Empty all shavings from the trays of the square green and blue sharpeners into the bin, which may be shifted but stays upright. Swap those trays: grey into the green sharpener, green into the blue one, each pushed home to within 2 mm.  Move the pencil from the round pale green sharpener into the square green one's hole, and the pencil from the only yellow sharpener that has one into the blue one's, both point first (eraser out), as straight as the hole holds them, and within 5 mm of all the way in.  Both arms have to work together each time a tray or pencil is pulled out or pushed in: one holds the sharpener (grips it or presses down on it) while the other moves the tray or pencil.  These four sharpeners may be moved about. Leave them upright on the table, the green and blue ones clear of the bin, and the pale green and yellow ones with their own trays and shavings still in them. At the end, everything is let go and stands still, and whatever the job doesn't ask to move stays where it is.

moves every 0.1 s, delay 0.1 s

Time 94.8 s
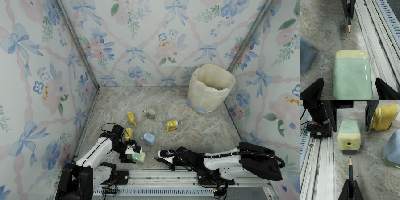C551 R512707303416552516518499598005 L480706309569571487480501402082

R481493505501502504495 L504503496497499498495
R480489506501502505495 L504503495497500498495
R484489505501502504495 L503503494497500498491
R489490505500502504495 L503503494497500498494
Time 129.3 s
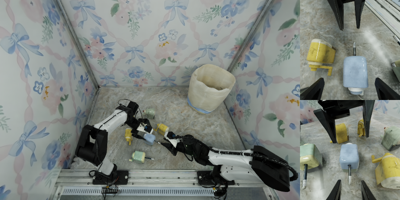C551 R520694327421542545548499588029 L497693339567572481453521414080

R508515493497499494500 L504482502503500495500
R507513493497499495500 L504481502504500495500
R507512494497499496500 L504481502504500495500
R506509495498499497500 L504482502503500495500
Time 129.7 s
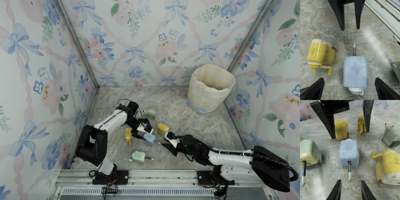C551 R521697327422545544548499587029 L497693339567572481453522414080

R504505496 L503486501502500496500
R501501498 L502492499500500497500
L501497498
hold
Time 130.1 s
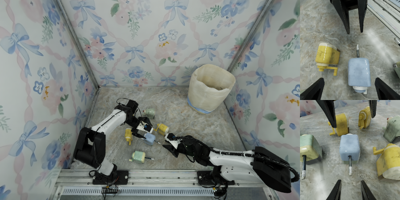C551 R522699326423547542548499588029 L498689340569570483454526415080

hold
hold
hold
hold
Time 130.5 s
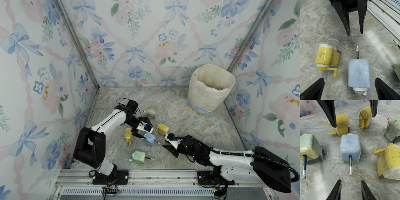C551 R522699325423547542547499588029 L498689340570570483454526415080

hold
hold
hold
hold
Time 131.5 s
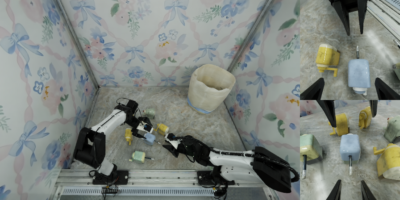C551 R522699325423547542547499588029 L498689340570570483454526415080

done
